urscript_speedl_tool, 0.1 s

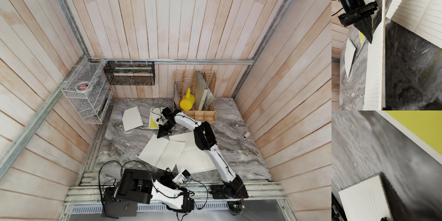R -47 865 462, -62 68 -38, 65 72 23, 0. L 20 799 217, -10 39 92, 50 81 -29, 1. Camera 884, 1 77 63, 100 -1 0

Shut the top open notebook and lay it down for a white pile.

speedl(in_tool([-0.014, 0.009, 0.075, 0.00, 0.00, 0.00]), a=5) # right
rq_move(255) # right
speedl(in_tool([0.000, 0.000, 0.000, 0.00, 0.00, 0.00]), a=5) # left
rq_move(255) # left
